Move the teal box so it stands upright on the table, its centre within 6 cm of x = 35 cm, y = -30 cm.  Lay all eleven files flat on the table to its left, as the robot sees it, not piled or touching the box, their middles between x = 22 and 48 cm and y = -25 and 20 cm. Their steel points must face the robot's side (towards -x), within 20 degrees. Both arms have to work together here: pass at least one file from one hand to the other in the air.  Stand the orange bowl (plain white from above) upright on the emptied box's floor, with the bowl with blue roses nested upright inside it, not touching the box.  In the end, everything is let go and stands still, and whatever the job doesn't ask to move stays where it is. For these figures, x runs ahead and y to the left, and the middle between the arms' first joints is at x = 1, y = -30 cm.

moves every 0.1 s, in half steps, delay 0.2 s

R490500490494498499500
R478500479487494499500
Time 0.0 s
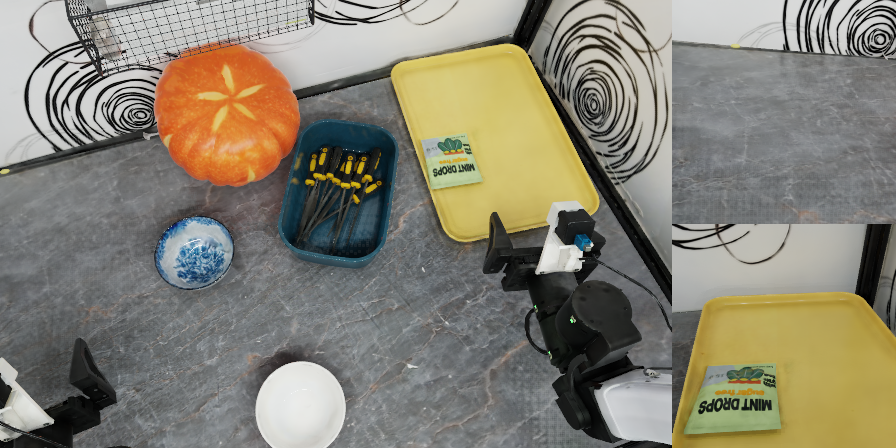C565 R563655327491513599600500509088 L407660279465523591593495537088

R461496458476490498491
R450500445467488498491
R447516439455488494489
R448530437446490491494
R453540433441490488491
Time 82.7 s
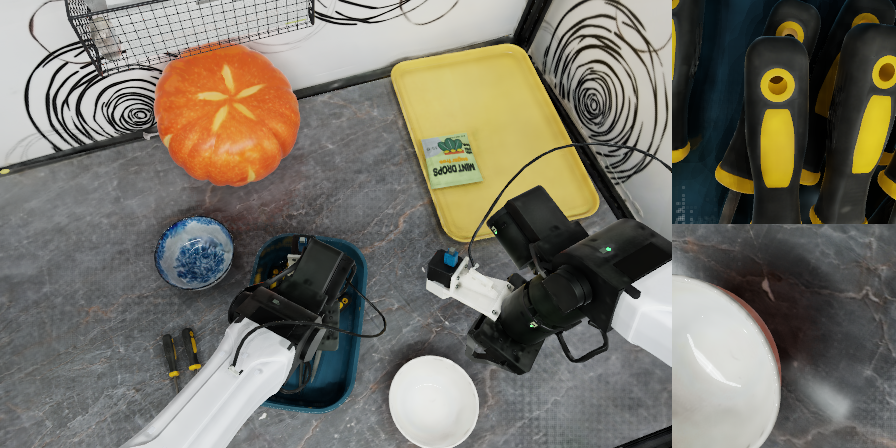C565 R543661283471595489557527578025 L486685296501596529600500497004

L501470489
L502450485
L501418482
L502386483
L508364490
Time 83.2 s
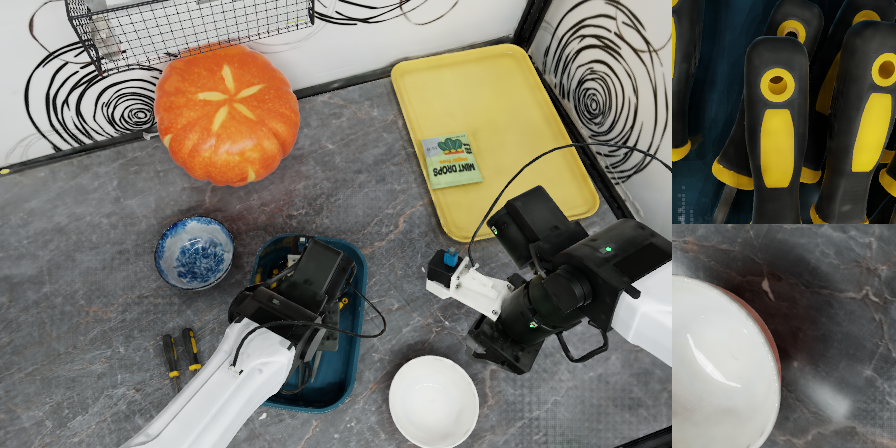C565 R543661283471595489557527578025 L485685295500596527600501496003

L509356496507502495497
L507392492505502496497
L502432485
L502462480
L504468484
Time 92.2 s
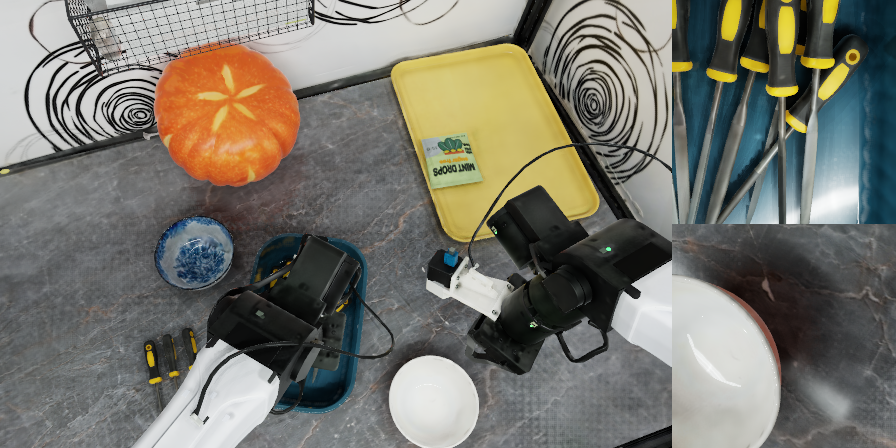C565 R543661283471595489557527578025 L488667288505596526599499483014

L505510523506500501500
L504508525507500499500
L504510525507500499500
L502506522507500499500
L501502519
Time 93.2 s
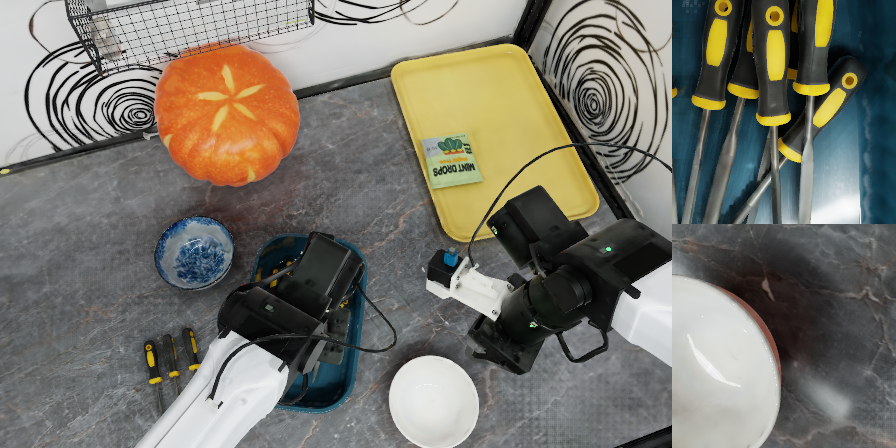C565 R543661283471595489557527578025 L489671291506596527598499481014

L498500508
L499498506
L500496504
L501496503
L502496501
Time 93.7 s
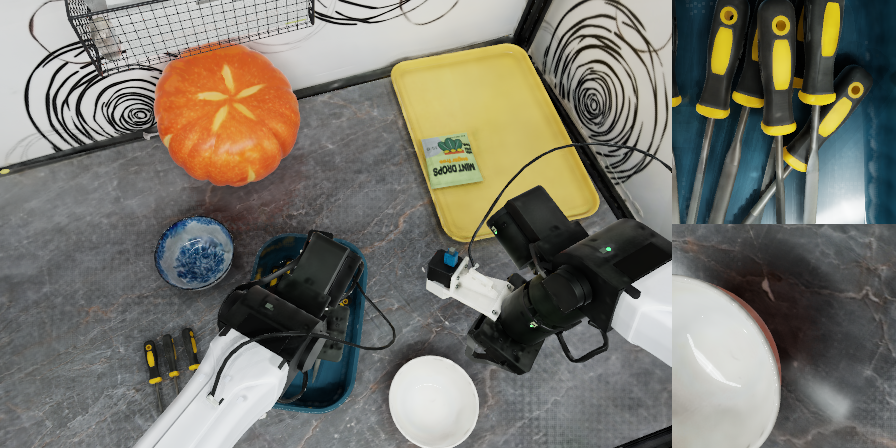C565 R543661283471595489557527578025 L489671292505596528598500482014

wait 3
L499520497500498500506
L500542496500498500506
L499564493497498501493
L497582489495498502490
L498574495497498501494
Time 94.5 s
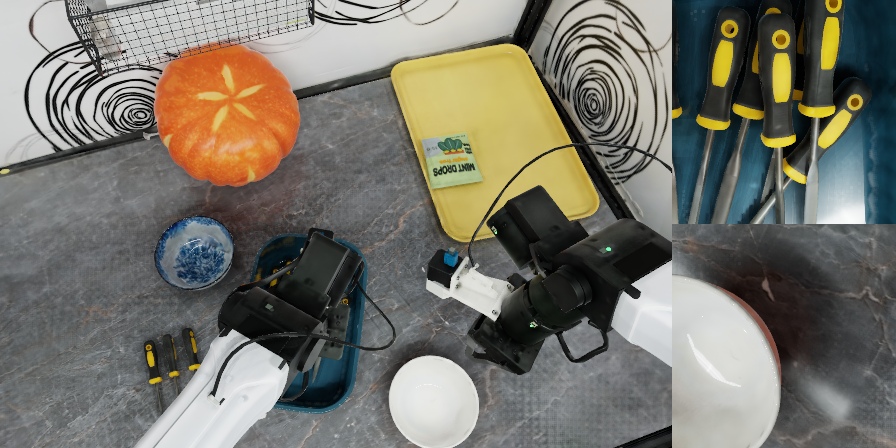C565 R543661283471595489557527578025 L489673293506595530598500482018

L500558500
L503536504
L503524504
L498518499
L497518494
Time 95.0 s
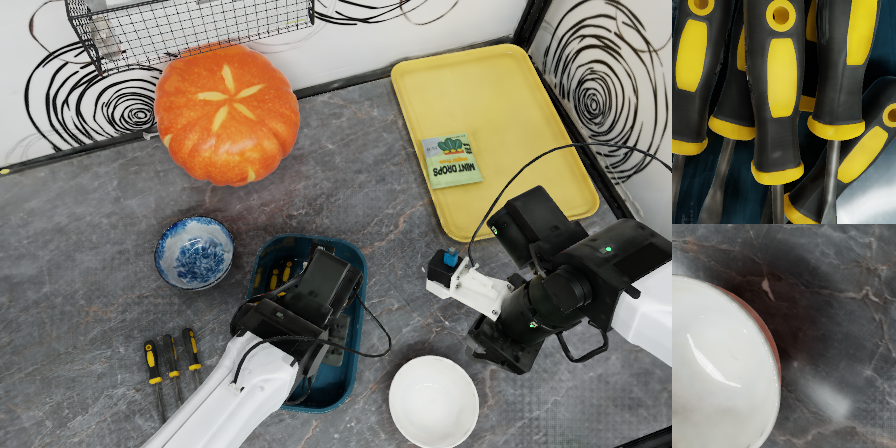C565 R543661283471595489557527578025 L489683293505596529598500482011

L494516490
L494516490
L493516487
L493516487
L493514487
L495508493
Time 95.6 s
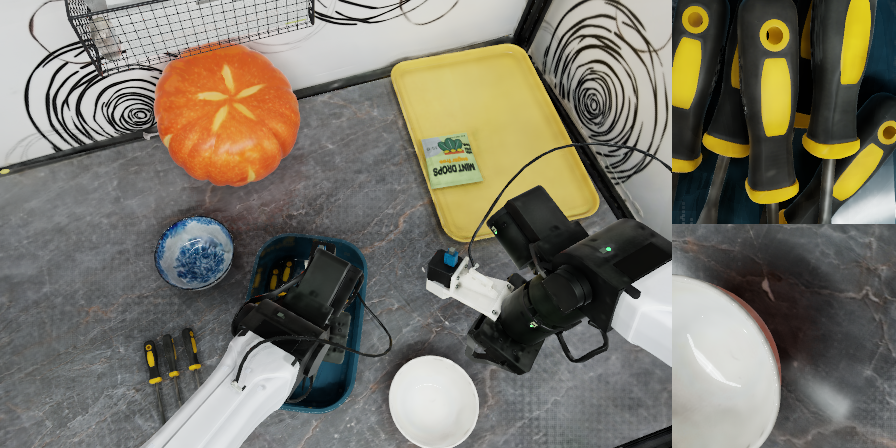C565 R543661283471595489557527578025 L490684294506595530598500482011

L498506495497498501489
L498506495496498500489
L500500491
L500492488
L497474485
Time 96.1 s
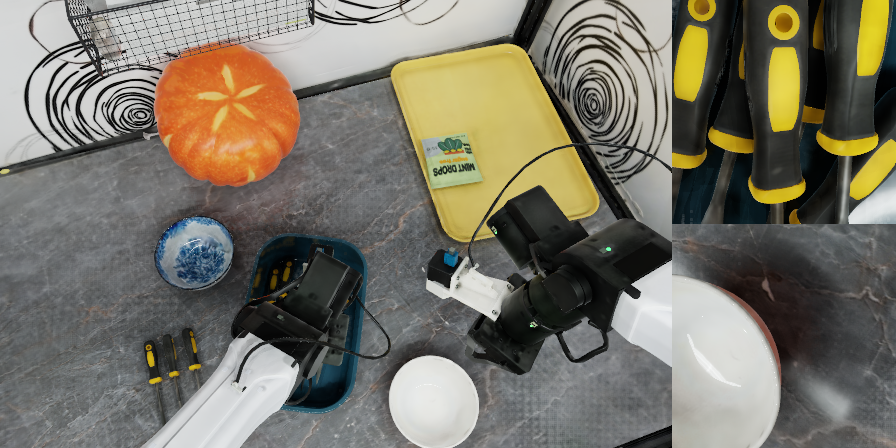C565 R543661283471595489557527578025 L489685294505595530599500483004

L497454480
L497420480
L496386482
L500364491
L504354502508502493497
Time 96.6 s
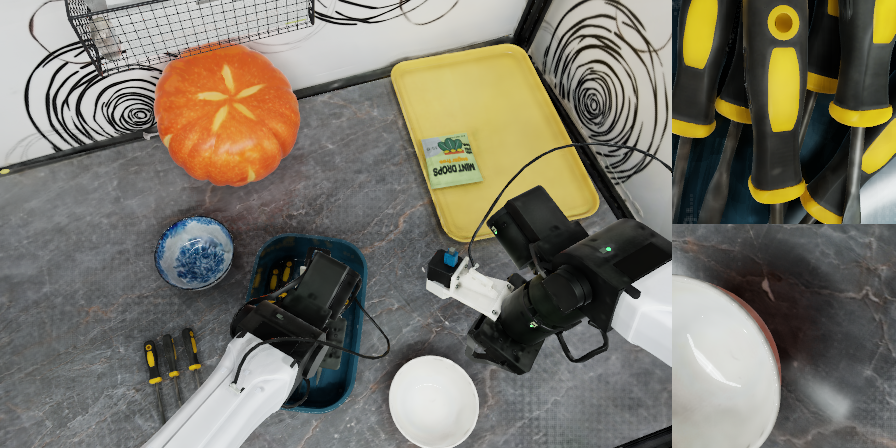C565 R543661283471595489557527578025 L488684291503596527599502484004

L503390499507502495497
L501428494
L500458491
L502462496
L505460503506502494497
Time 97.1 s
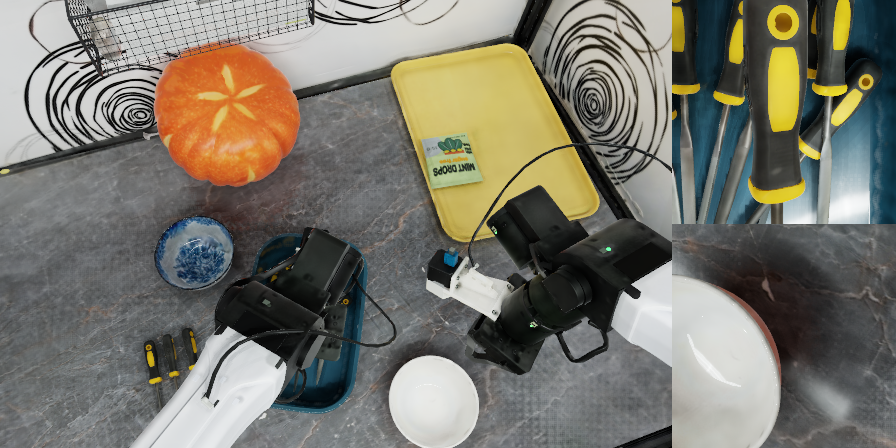C565 R543661283471595489557527578025 L488669291503596526599502484004

L507460504507502495497
L506460506507502495497
L506466506507502495497
L506478506505502496497
L504494502
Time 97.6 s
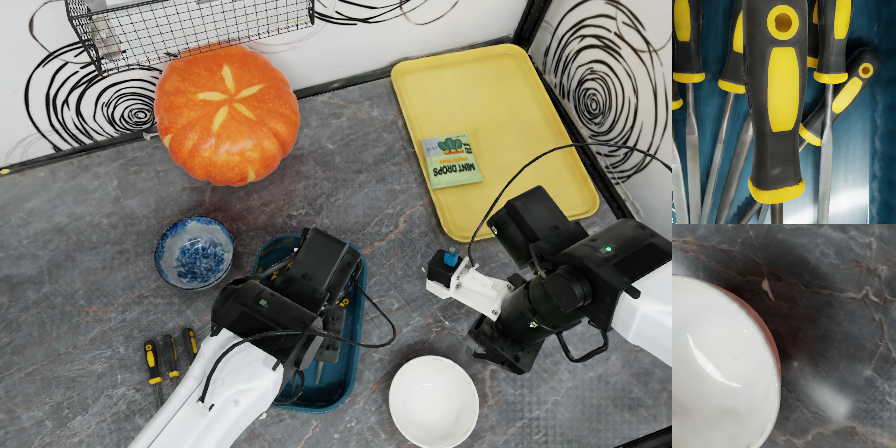C565 R543661283471595489557527578025 L487666290503596527599501484004

L500504500
L500506500
L498506499
L498506499
L500506500
L500506500
L498506499
L500506500
L500506500
L500506500
L476506489499496502497
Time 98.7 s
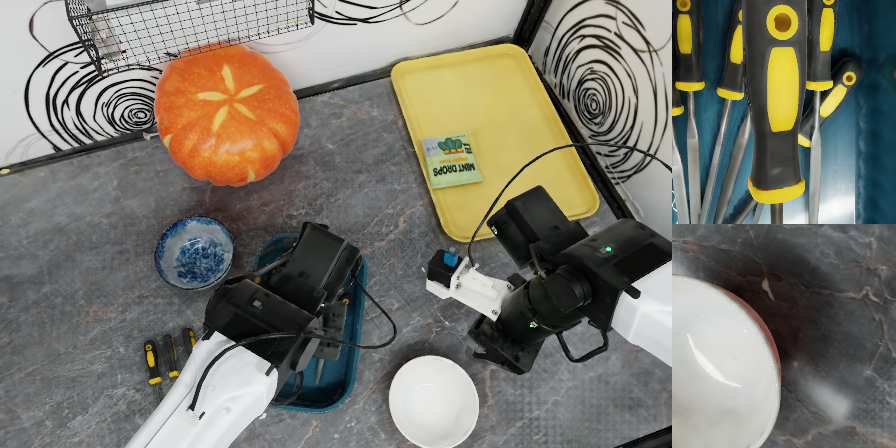C565 R543661283471595489557527578025 L488663291505596528599500483004

L453506481499490502497
L430504470500484500497
L421488470504480497497
L422476475508480498497
L426478477509480496497
L425488475506478497497
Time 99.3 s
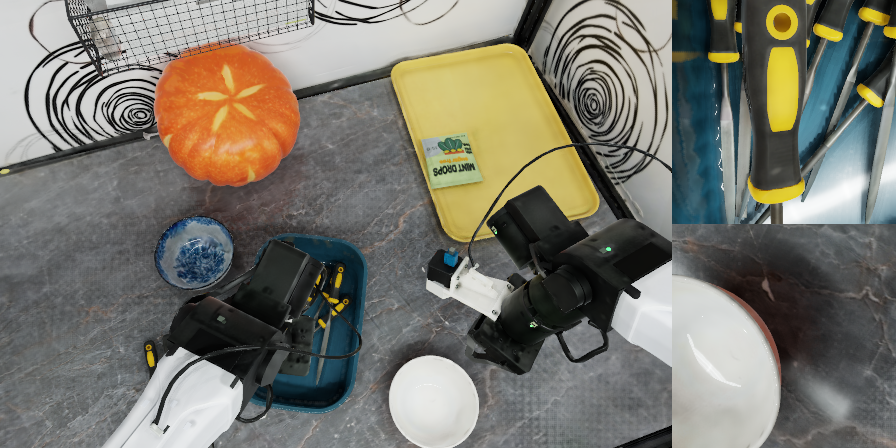C565 R543661283471595489557527578025 L477666285501597525599501490004

L422494471505478498497
L424498472505478498497
L424500472505478498497
L426508473505478498497
L426516473505478498497
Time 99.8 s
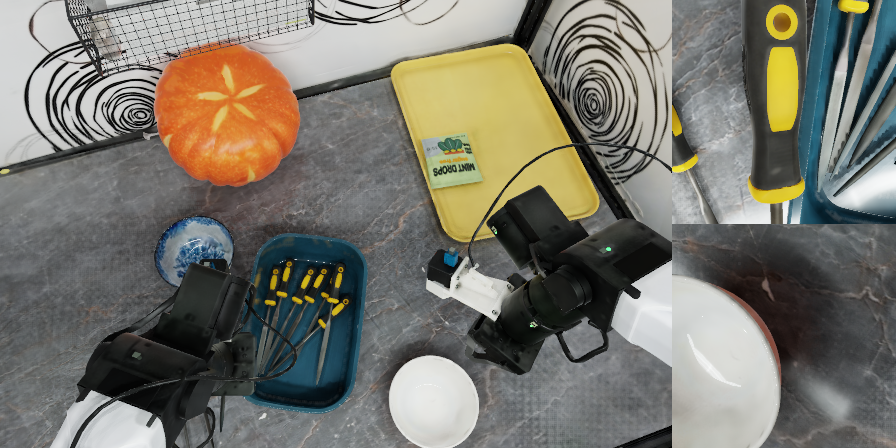C565 R543661283471595489557527578025 L461665278499597526600501503004

L429524475505480498497
L433530477505480498497
L435532480507482499497
L438534480507482499497
L437536481507484499497
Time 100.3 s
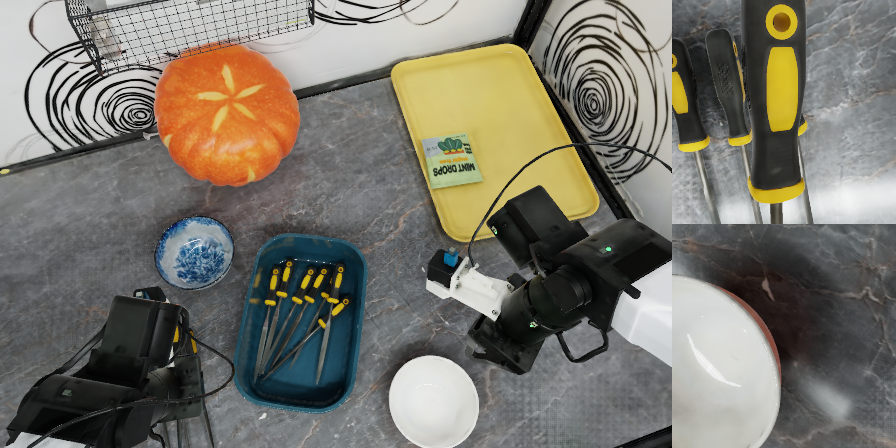C565 R543661283471595489557527578025 L445670271495597524598501518004

L440532485507484499497
L458522493509490500497
L473522499509494500497
L483524502510496499497
L481526501507496499497
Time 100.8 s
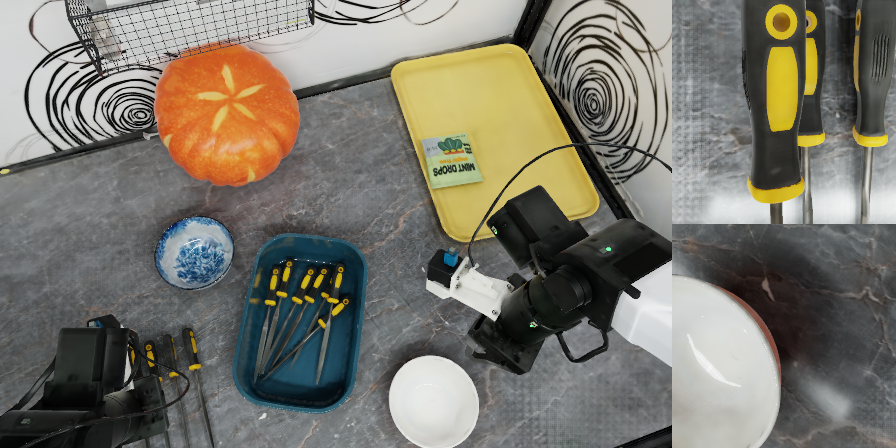C565 R543661283471595489557527578025 L433678265492597522595501530004

L484522500507496499497
L491522504
L498524504
L499526502
L500528500
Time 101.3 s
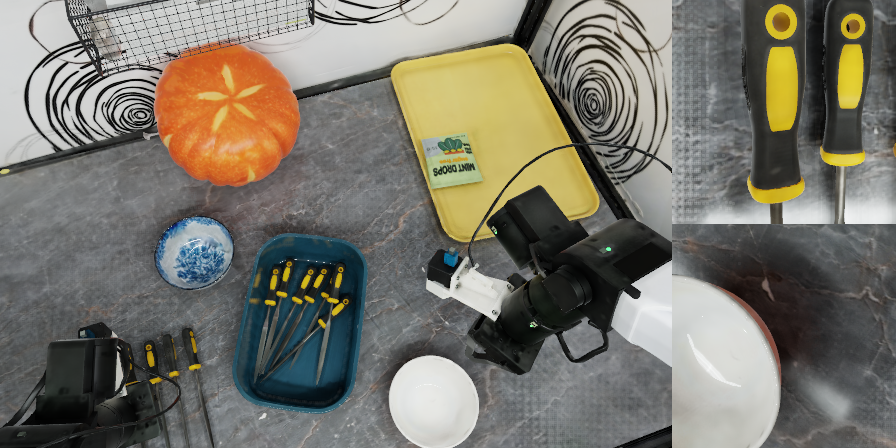C565 R543661283471595489557527578025 L431682265491596525595500532004

L498530499
L498530499
L498526499
L499518497
L499512497
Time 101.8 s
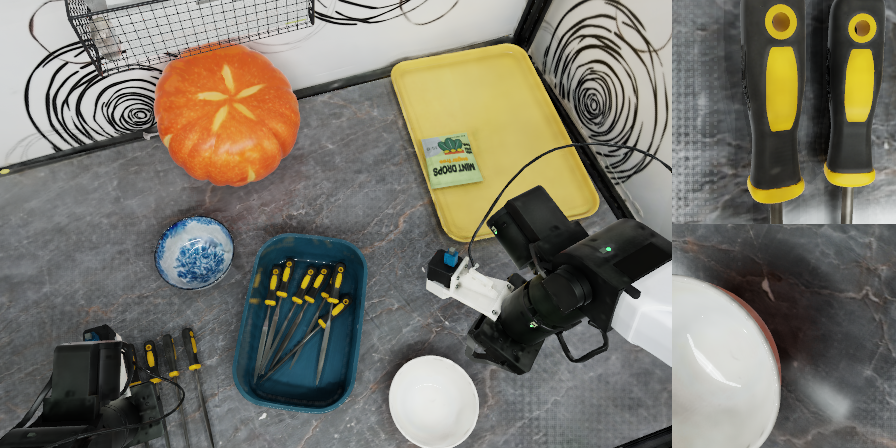C565 R543661283471595489557527578025 L430686266491596526595500532004

L499510497
L500512496
L498512495
L498510495
L500508496
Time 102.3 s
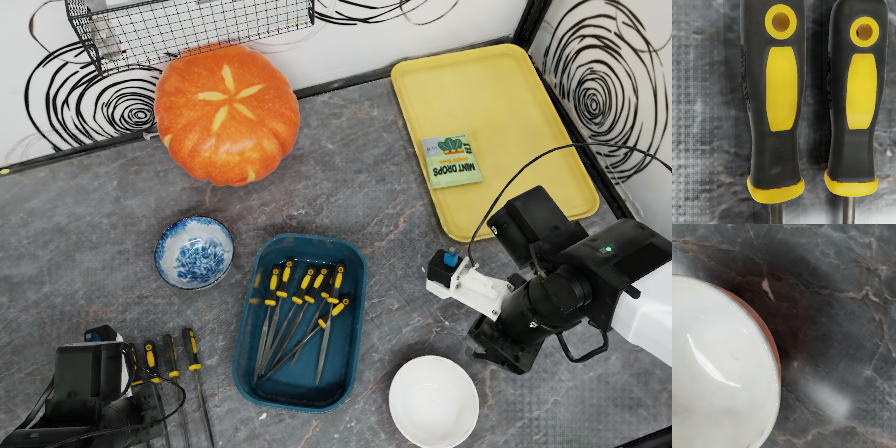C565 R543661283471595489557527578025 L430686266491596527595500532004

L500508496
L500508496
L500508496
L500506496
L500504496
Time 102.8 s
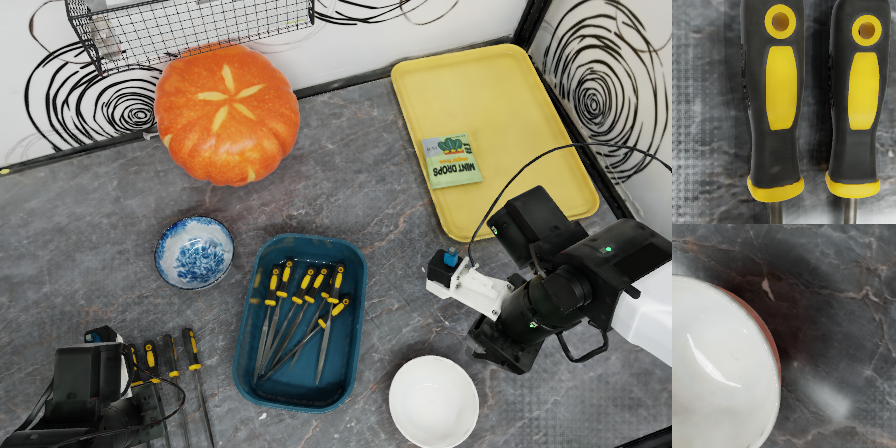C565 R543661283471595489557527578025 L430687266492596527595499532004

L500504496
L498502495
L500502496
L500502496
L500502496
L500500496
L500500496
L500500496
L500500496
L500502496
L500500496497500501515
L498498495497500501515
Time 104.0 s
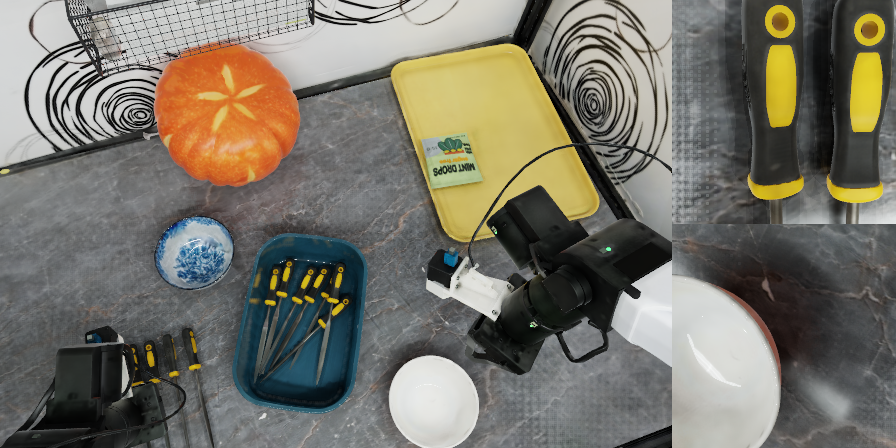C565 R543661283471595489557527578025 L430687266492596527595499532004

L501468498497500501511
L505432507
L525412521504506500500
L544396540512512500500
L563404551514516499500
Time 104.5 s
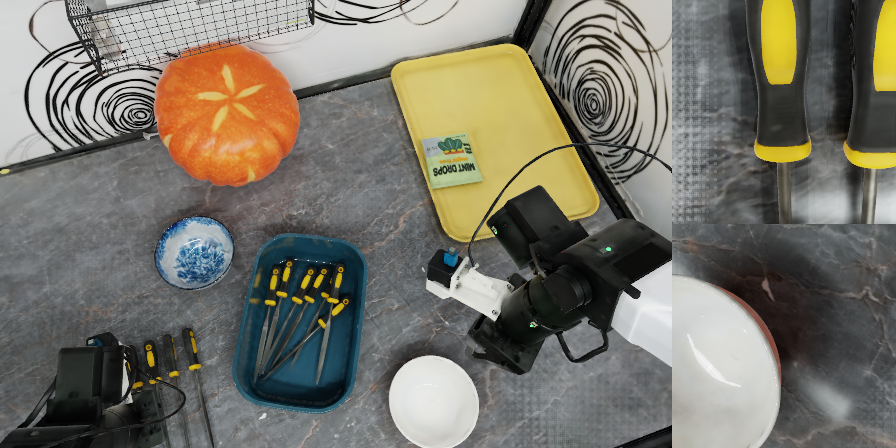C565 R543661283471595489557527578025 L431686263491597521595502532016

L568418547510516499500
L567426544508516498500
L567430544508514498500
L569438545507514499500
L572442544507514499500
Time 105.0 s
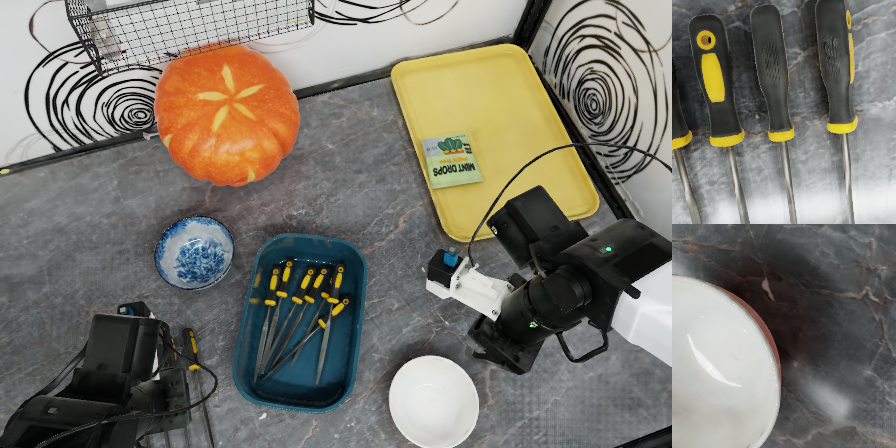C565 R543661283471595489557527578025 L443673269494597524598501519016

L575450546508516498500
L577456547508516498500
L580464546508516498500
L583470548509518496500
L583472548509518496500
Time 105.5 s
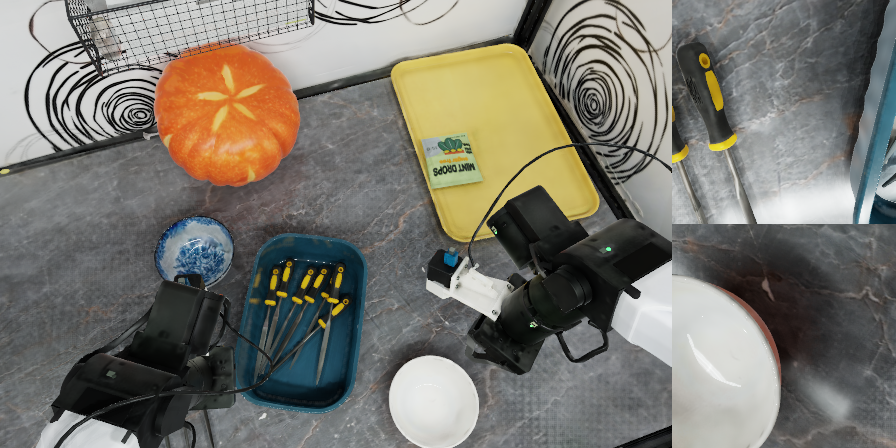C565 R543661283471595489557527578025 L458668276497597524600502506016

L584472551510518494500
L587472553510518494500
L590472552510520494500
L591472550510520494500
L589472547510520494500
